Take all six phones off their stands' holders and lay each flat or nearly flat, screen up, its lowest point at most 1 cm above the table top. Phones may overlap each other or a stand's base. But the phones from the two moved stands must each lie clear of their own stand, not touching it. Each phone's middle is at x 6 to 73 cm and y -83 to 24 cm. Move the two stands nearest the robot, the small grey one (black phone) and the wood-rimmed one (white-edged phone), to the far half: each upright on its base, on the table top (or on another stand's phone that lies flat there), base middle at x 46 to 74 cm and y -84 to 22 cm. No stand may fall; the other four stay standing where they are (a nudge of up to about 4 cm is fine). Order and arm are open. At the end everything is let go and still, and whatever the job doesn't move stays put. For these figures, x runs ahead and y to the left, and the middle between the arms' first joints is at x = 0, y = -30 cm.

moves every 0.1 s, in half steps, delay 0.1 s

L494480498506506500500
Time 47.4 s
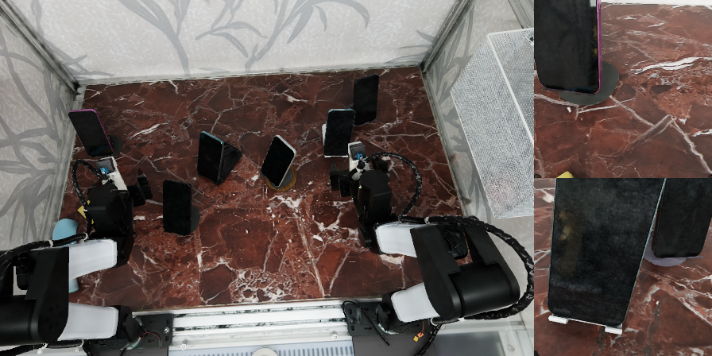C567 R554698349496539592598482512092 L400699339471541586595507529092

L486458495510512500500
L461436486520518501500
L445420483528524503500
L434436491528528503500
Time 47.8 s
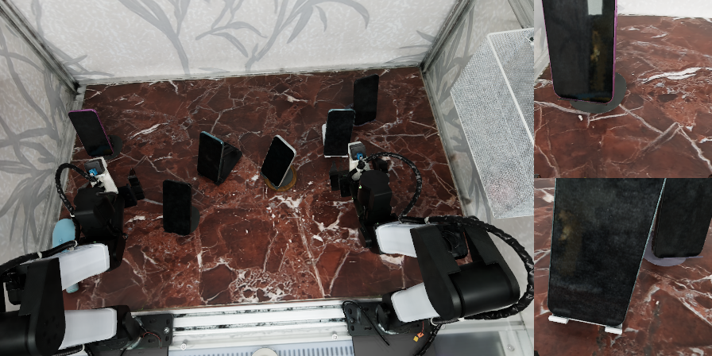C567 R554698349496539592598482512092 L393693336473536589596503527092

L440448505526534503500
L459458528524538505500
L470460549520540505500
L487454559520536507500
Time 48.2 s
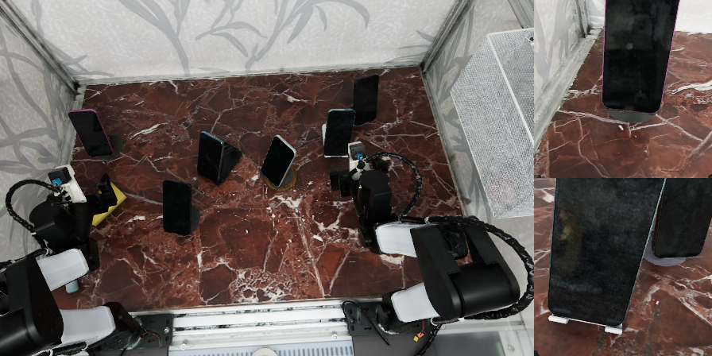C567 R554698349496539592598482512092 L380693335482533593598498519092

L497452558520530509500
L504460536516520509500
L503468522512512509500
L499468516512506509500
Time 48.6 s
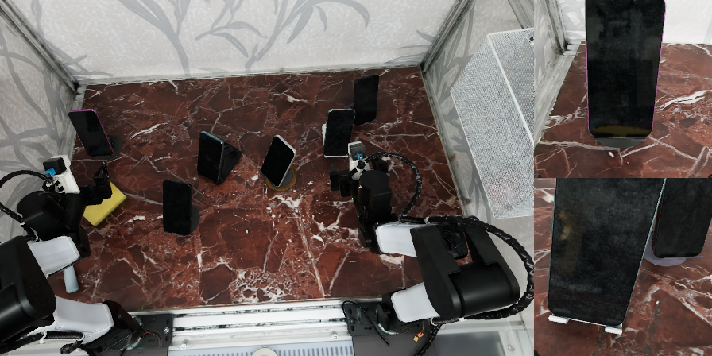C567 R554698349496539592598482512092 L381691341493529595600497508092

L495468516512504509500
L493468516512504509500
L493468514512504509500
L493472512510502508500
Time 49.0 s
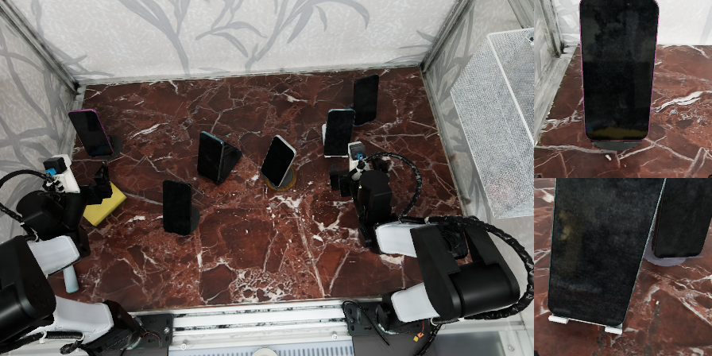C567 R554698349496539592598482512092 L381689342494527596600499506092

L496482508506500506500
L498492504
L498498502
hold
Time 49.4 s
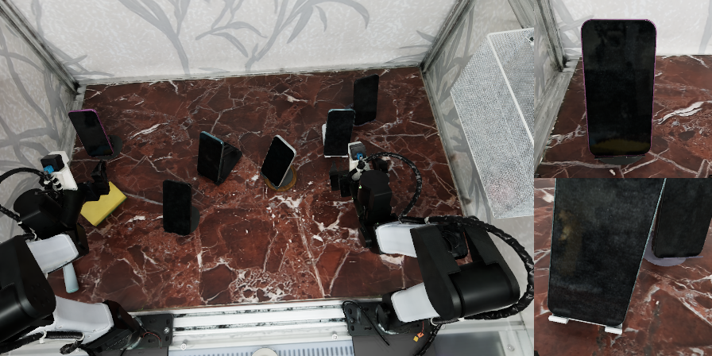C567 R554698349496539592598482512092 L380687343494524597600501506092

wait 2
L497500516
L496498532500498498500
L493496570502494498500
L495496598502492498500
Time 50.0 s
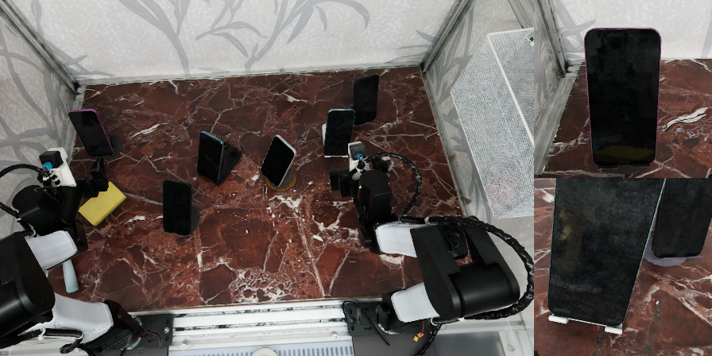C567 R554698349496539592598482512092 L379685348493523597600503506092

L493502602502490496500
L488504589500490496500
L485512563498490494500
L488518547496492494500
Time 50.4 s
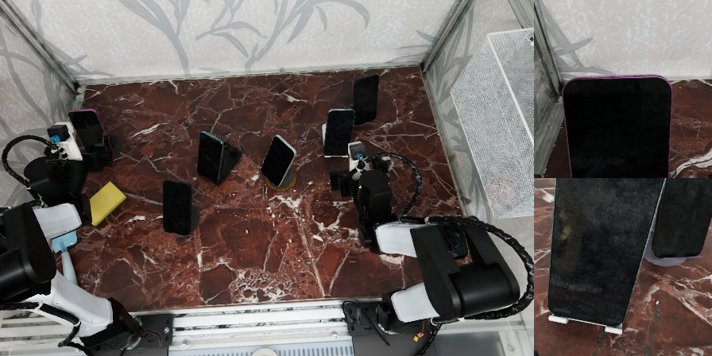C567 R554698349496539592598482512092 L378684364492520598600504508092

L494524532494494494500
L497524522492496494500
L501522514492496494500
L502520510494496494500
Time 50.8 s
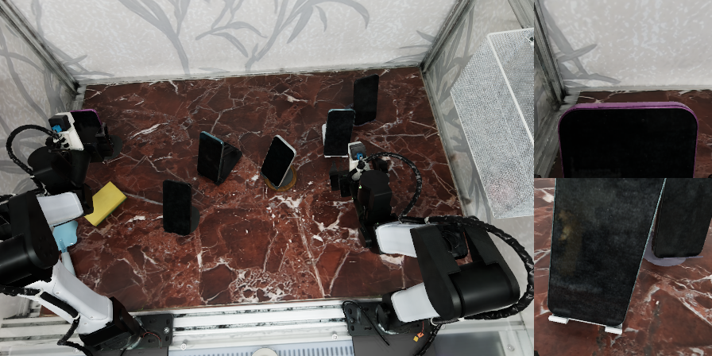C567 R554698349496539592598482512092 L377685369490519598599504509092

L504520504494498494500
L504520502492498494500
L502516500494498494500
L502514500494498494500
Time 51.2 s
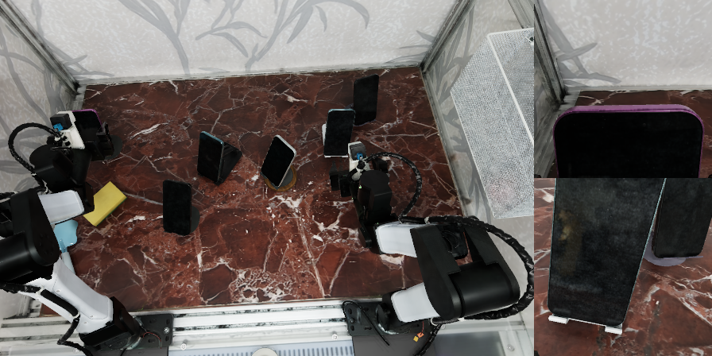C567 R554698349496539592598482512092 L377686370490520597599504510092

L504514498494498494500
L504514498494498494500
L504514498494498494500
L502510498
L500506500
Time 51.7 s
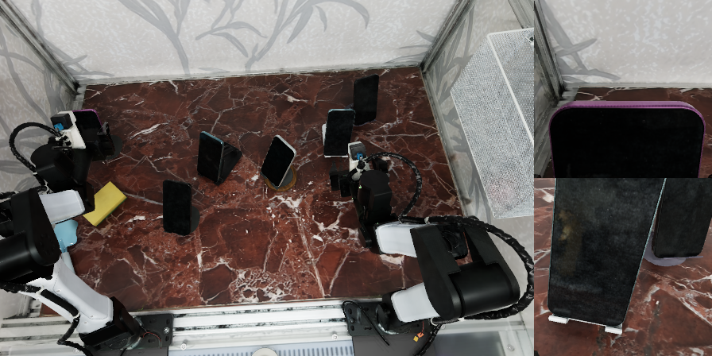C567 R554698349496539592598482512092 L378687370489522597599501511092

hold
hold
hold
hold
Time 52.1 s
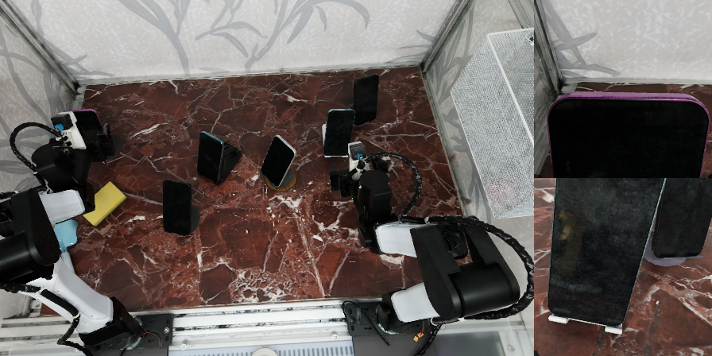C567 R554698349496539592598482512092 L377688370489523597599501511092

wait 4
L500500500502502502460
L500500500502502502460
L500500500502500502460
L500500500500500502460
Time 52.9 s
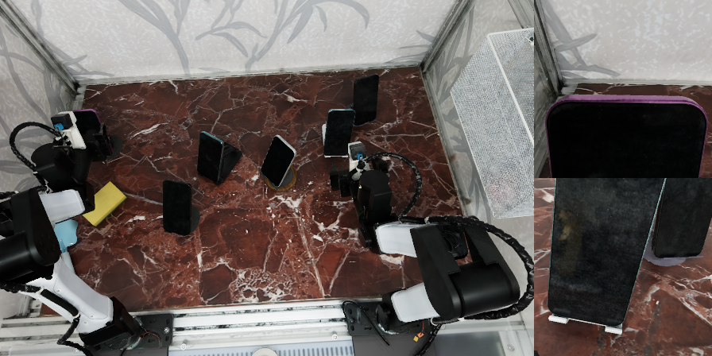C567 R554698349496539592598482512092 L378687370489523597599501511071

L500500500500500502460
L500500500500500500460
L500488500
L500476500
L500452498
L500428498
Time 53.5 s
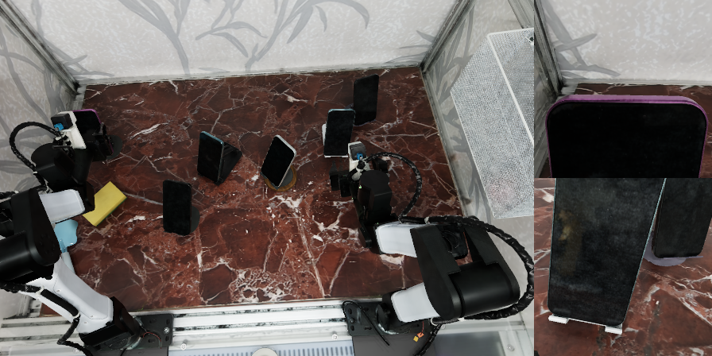C567 R554698349496539592598482512092 L377687370489524597599500511071

L511410479494500500490
L520394463492500502490
L537406430484500501490
L555436403474500501490
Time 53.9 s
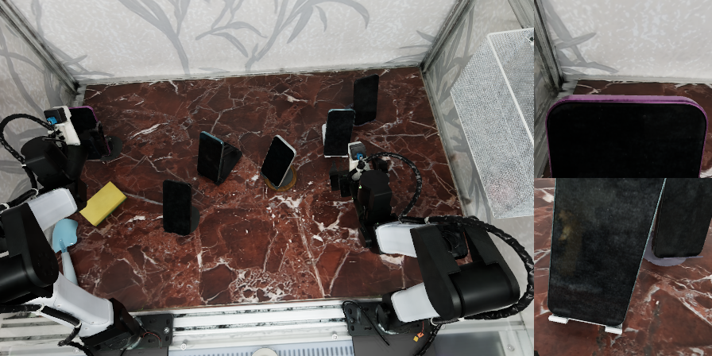C567 R554698349496539592598482512092 L380676366490529595599500511071

L566486375462502496490
L571532359450502494490
L569562353446502493490
L567570353444502493490
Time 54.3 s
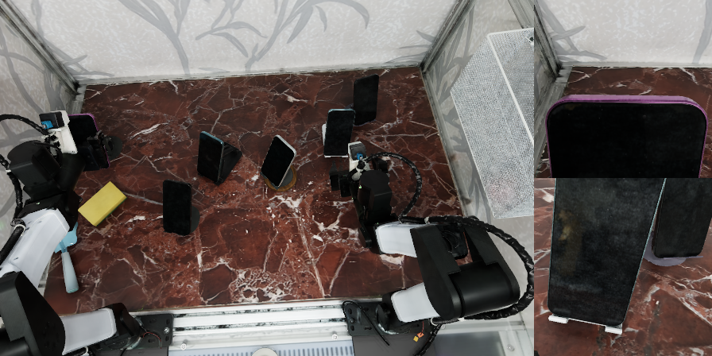C567 R554698349496539592598482512092 L390672348492544589600501509071

L565574351446502495490
L563574351446502495490
L562582349444502495490
L558588347442502495490
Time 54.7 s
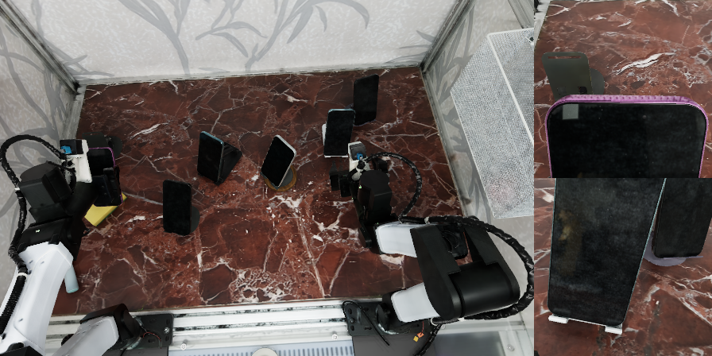C567 R554698349496539592598482512092 L401678329495563578600500506071

L554598346440500495490
L550604342438498495490
L544614346434498497490
L536618348432496497490
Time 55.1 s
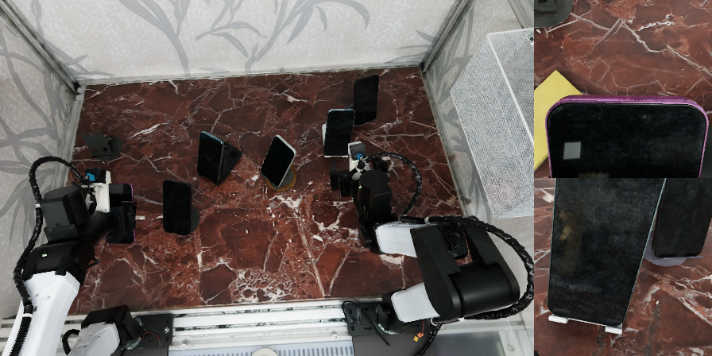C567 R554698349496539592598482512092 L411690309499580560600500501071

L521618367434492497490
L510612384438490497490
L500598414448488499490
L497584436458490500490
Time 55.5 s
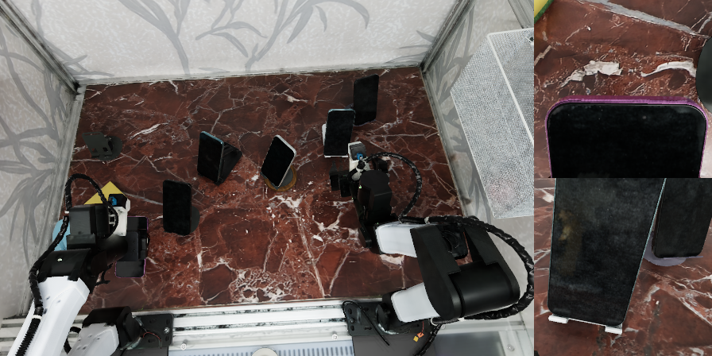C567 R554698349496539592598482512092 L414705295500594535600499502071

L496566452472492501490
L496550468484492501490
L495536476490494502490
L495530478492494502490
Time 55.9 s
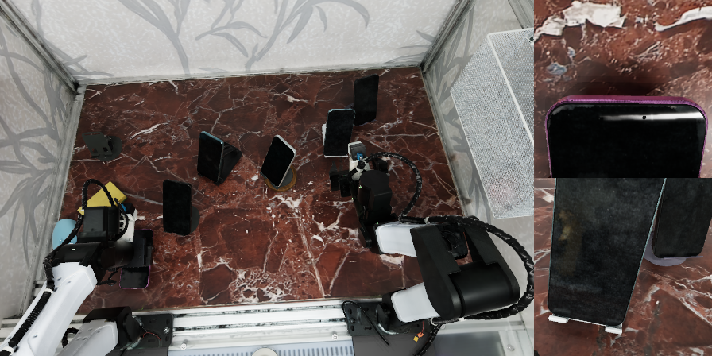C567 R554698349496539592598482512092 L414713292500597525600499504071

L497522476492494502490
L497518474492494502490
L497516470490496502490
L498516468490496502490
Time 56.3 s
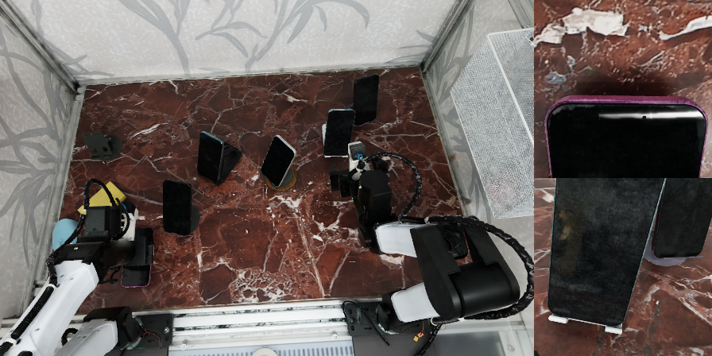C567 R554698349496539592598482512092 L414714293499596527600499505071

L498516466488496501490
L498516466488496501490
L497514470490496500490
L499508476492498500490
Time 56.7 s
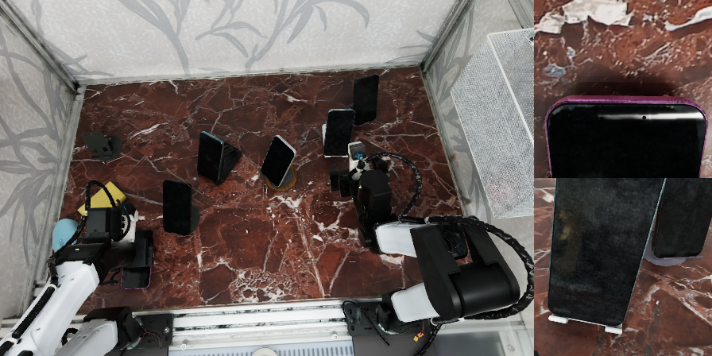C567 R554698349496539592598482512092 L413715291499597524600500506071

L499504484
L498500492
hold
hold
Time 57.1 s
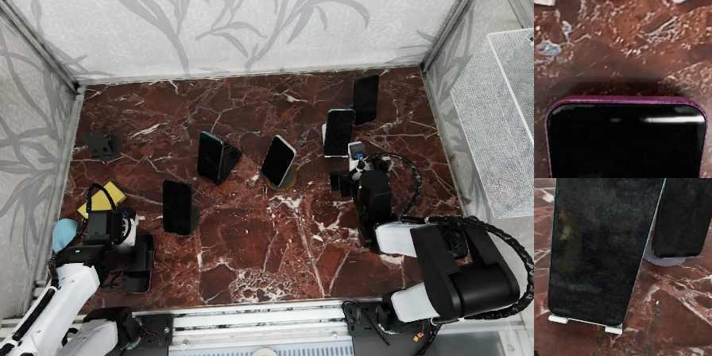C567 R554698349496539592598482512092 L414716289499598522600500506071

hold
hold
hold
L500500502500500500520
L500500502500500500520
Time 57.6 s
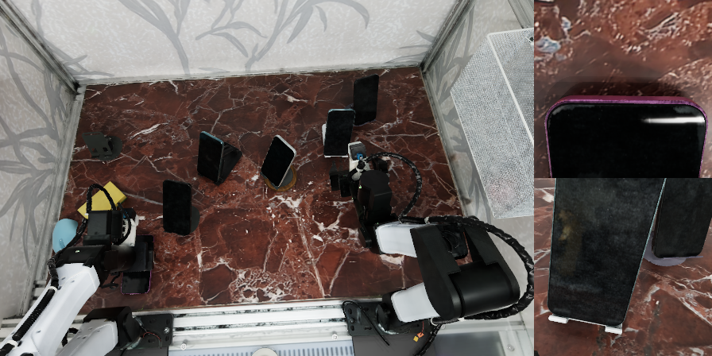C567 R554698349496539592598482512092 L414716289499598522600500506072

L500500502500500500519
hold
hold
hold
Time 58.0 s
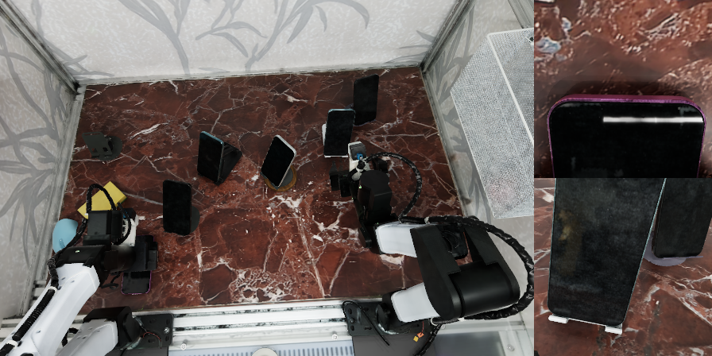C567 R554698349496539592598482512092 L414716289499598522600500506090

hold
L500486504
L500470504
L508444504506504500500
L516422507516506501500
L532404502524512499500
L544398494526516499500
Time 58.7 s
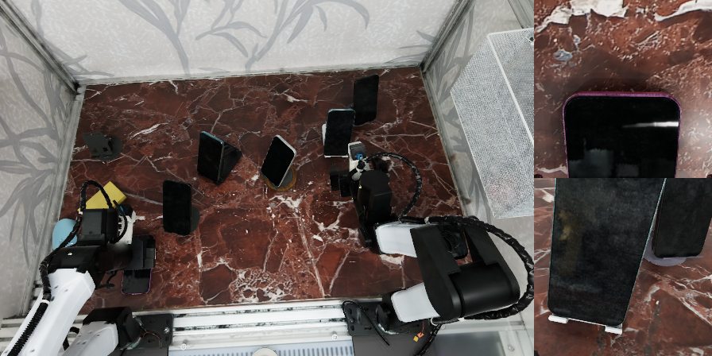C567 R554698349496539592598482512092 L415706291499595530600500503090

L553394489530520497500
L555392489534520498500
L554396497538520496500
L554400507540520494500
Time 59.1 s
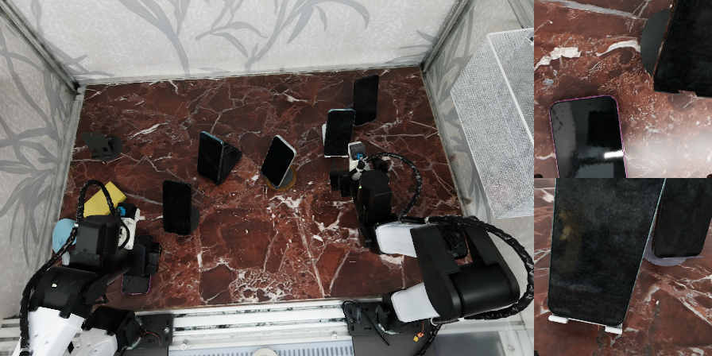C567 R554698349496539592598482512092 L425689290507587550599499487090

L553418523540514492500
L554430537542512492500
L550448550541504490500
L543458562541498488500
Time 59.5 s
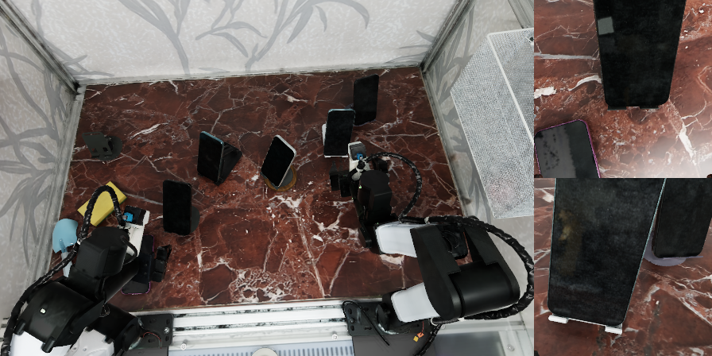C567 R554698349496539592598482512092 L434681291516578561597500475090

L527476557533492490500
L518492547522492493500
L512490535516494493500
L511486527514496493500
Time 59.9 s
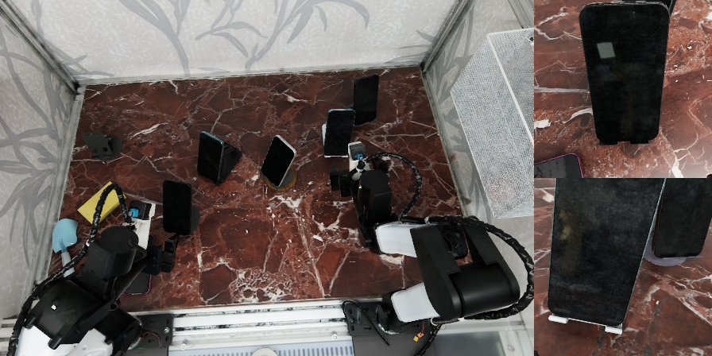C567 R554698349496539592598482512092 L437680297515572568597500477090

L509484520512498495500
L507488516510498494500
L507490514508498496500
L507490512508500496500
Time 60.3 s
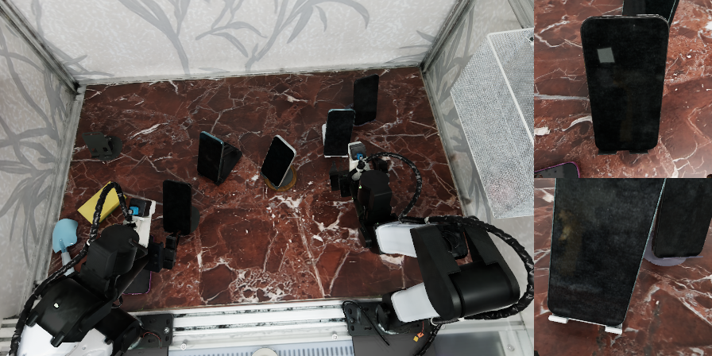C567 R554698349496539592598482512092 L437679298516570570598500478090

L506492510506500496500
L504494506
L504496504
L502498500
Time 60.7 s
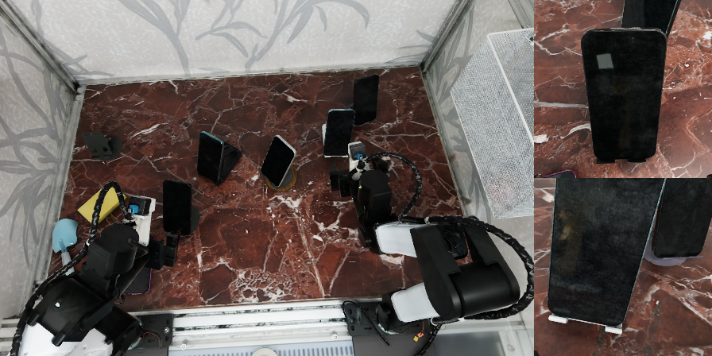C567 R554698349496539592598482512092 L438678299517568572598499478090

hold
hold
hold
L504508510
L507512520
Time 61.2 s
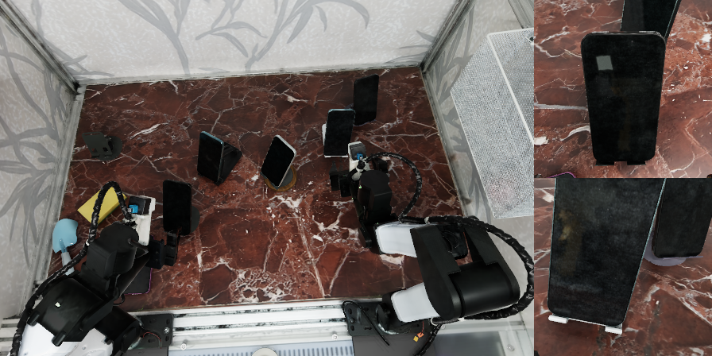C567 R554698349496539592598482512092 L438678300517567572598499478090

L516528549502498500500
L524538573504498498500
L526538579506498498500
L526528575510500494500
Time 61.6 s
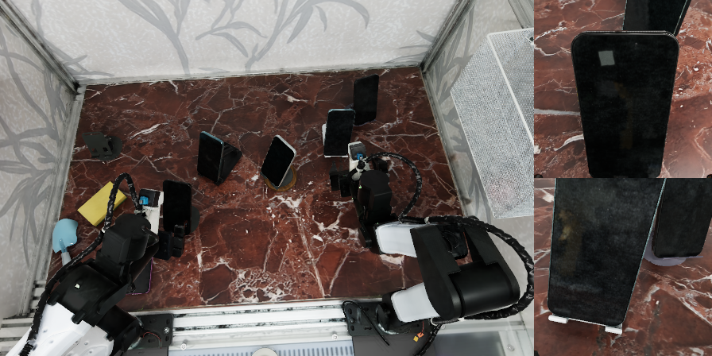C567 R554698349496539592598482512092 L439687307513571569598501481090

L525508563514504493500
L521498553516504491500
L516496541512504493500
L513498531508504496500
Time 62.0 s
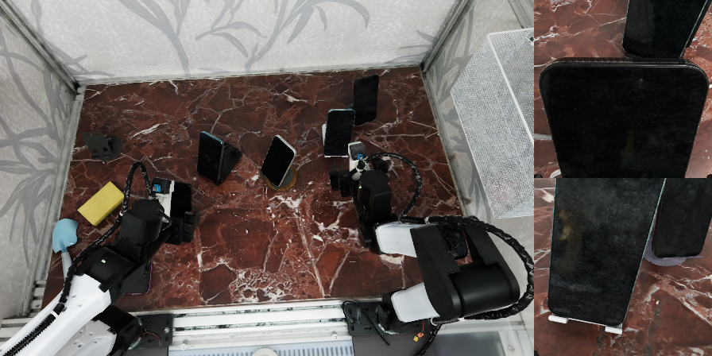C567 R554698349496539592598482512092 L442691315513569571598500482090

L509498520506504496500
L507498516504504498500
L506498510
L504498506
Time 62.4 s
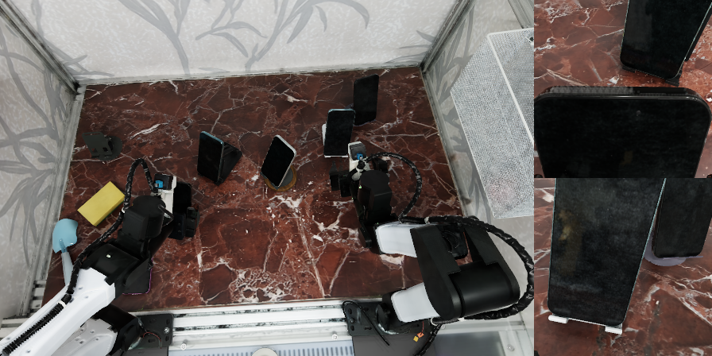C567 R554698349496539592598482512092 L443692317514568572598499481090

L504498504
L502498502
hold
hold
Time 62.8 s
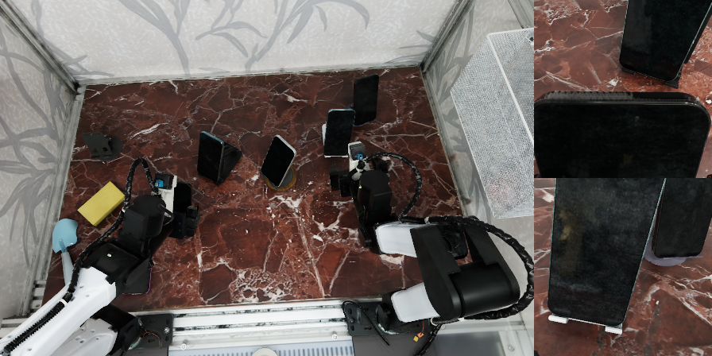C567 R554698349496539592598482512092 L443691317515567573598499481090

hold
hold
hold
hold
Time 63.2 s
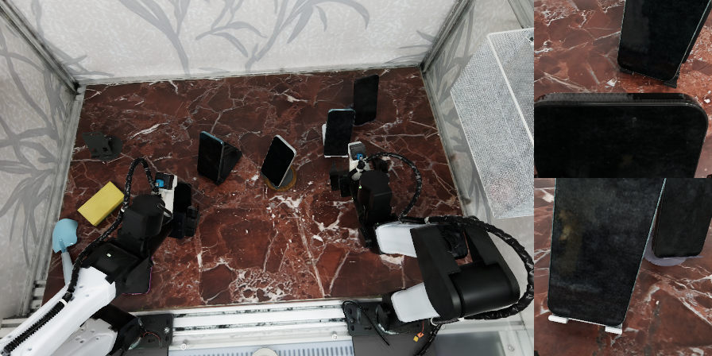C567 R554698349496539592598482512092 L443691317516567572598499480090

L500500502500500500460
L500500502500500500460
L500500500500500500460
L500498500500500500460
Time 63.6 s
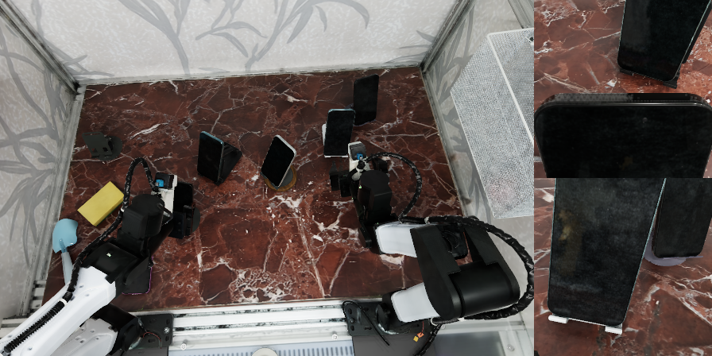C567 R554698349496539592598482512092 L443691318516567572598499480072

L500498500500500500460
L500498500500500500460
L502486502
L502474504
L504452508
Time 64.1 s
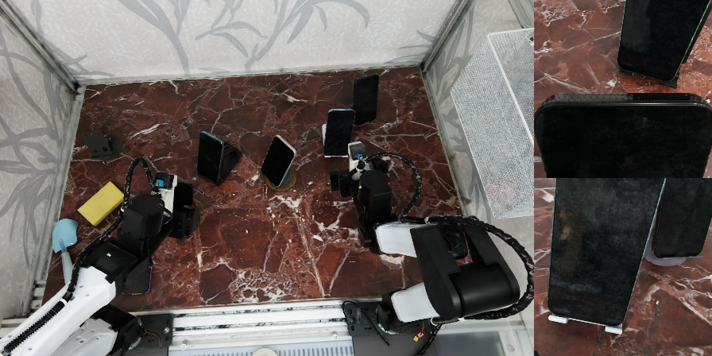C567 R554698349496539592598482512092 L443691317516568572598499480072

L506430510498500500490
L532420510488500501490
L554422505478498503490
L582460492460498508490
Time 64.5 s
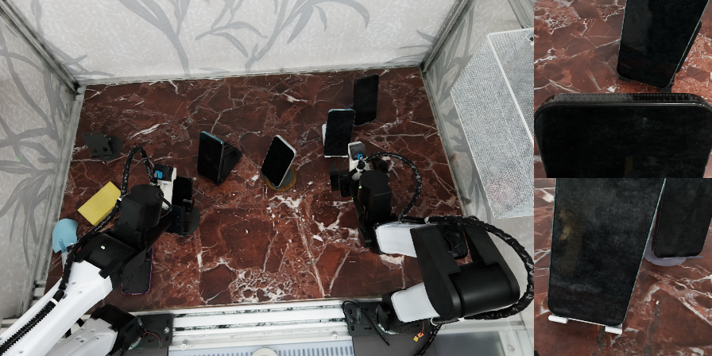C567 R554698349496539592598482512092 L447682320516571568598499478072

L591502476447494513490
L580550464439490517490
L566576459437488519490
L548596460439488519490
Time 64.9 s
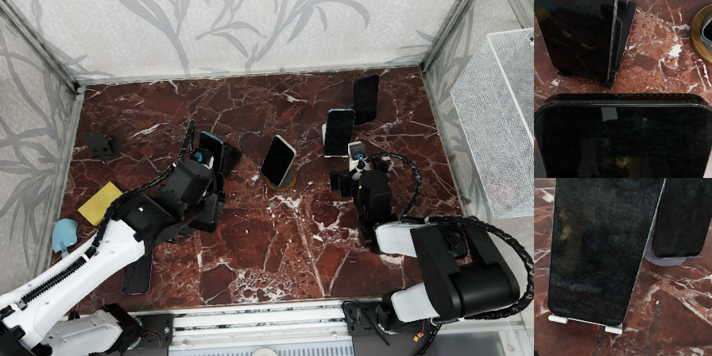C567 R554698349496539592598482512092 L464687318512588545597499476072

L546602464439490517490
L536596468445492513490
L529586471451492510490
L517566473460494508490
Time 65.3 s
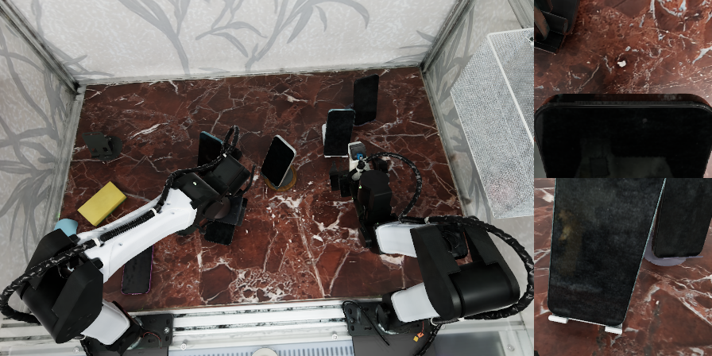C567 R554698349496539592598482512092 L471706315503598519598501479072

L511554477466496506490
L505538480474496507490
L501530482478498505490
L495518484484498505490
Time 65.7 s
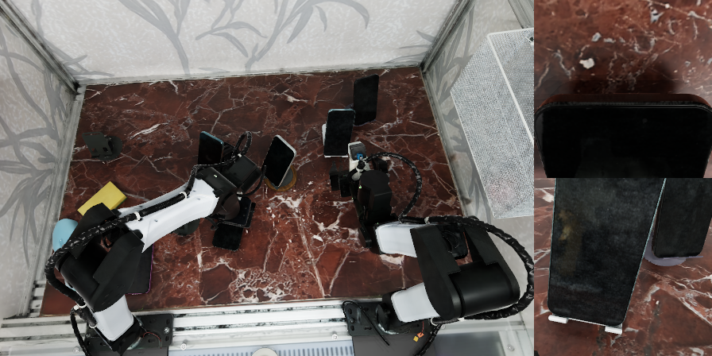C567 R554698349496539592598482512092 L474715314502600506598500479072

L493510486488498505490
L491502488492498506490
L491502488492498506490
L491502488492498506490
L491502488492498506490
L491502488492498506490
L491502488492498506490
L491500488492498506490
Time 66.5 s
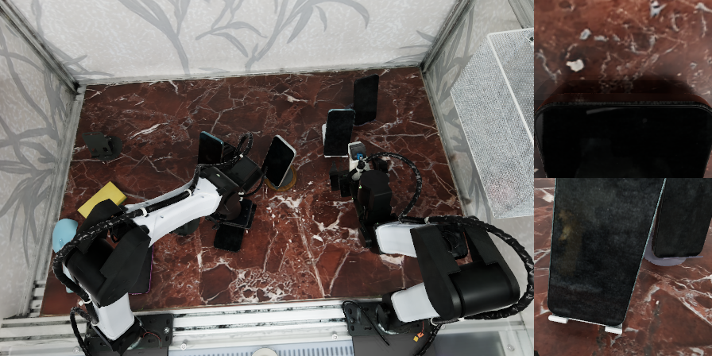C567 R554698349496539592598482512092 L474716314501600504598499479072

L491500488492498506490
L493500488494498504490
L492500492
L494500494
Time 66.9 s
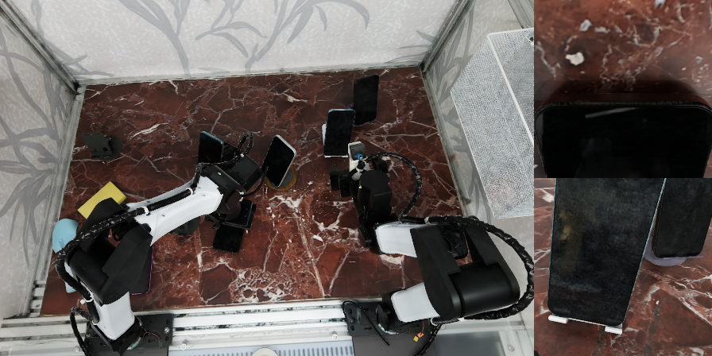C567 R554698349496539592598482512092 L474716313500600502598500479072

L496500496
hold
L498500498500500502520
L498500498500500502520
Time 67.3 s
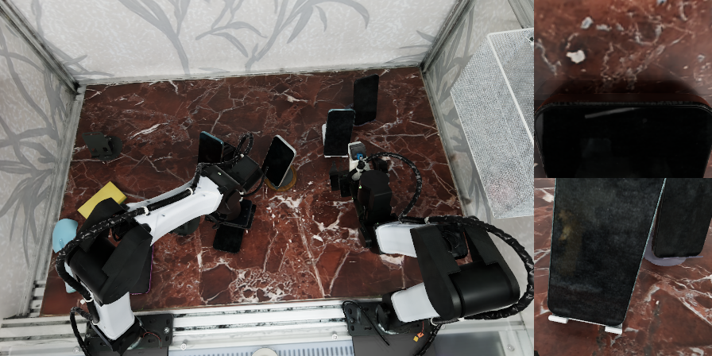C567 R554698349496539592598482512092 L474716313500600502598500480073

L498500500500500502518
hold
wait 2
L502482504
L504464506504500500500
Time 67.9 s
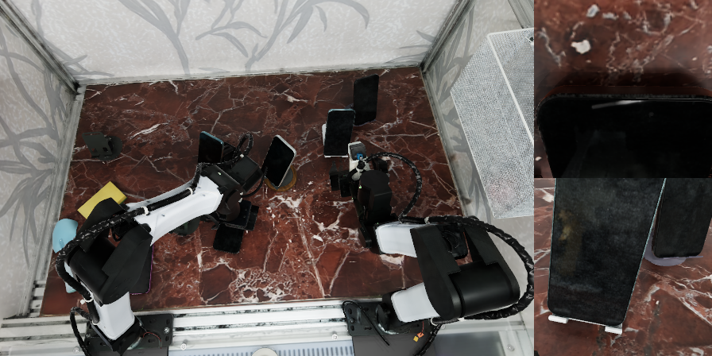C567 R554698349496539592598482512092 L473716312499600500598501480090

L504432500512502497500
L500408494522502493500
L485378479532502492500
L472364467537504490500
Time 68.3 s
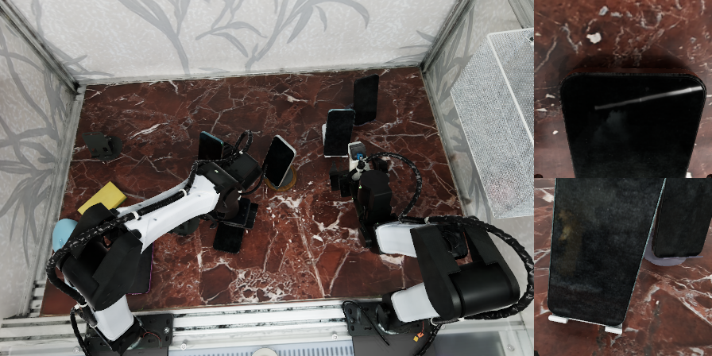C567 R554698349496539592598482512092 L473705312501600507598500480090

L440370455536502492500
L418382454534500494500
L392406457532498496500
L380422464532500498500
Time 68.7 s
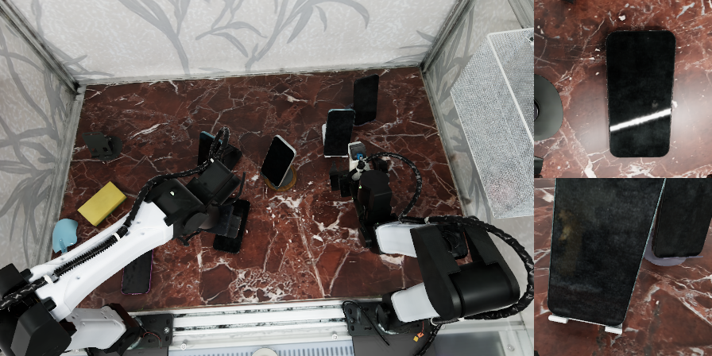C567 R554698349496539592598482512092 L464684304508596526598497479090

L373456478532500498500
L376480488532502500500
L406510503530504499500
L437526519530506497500
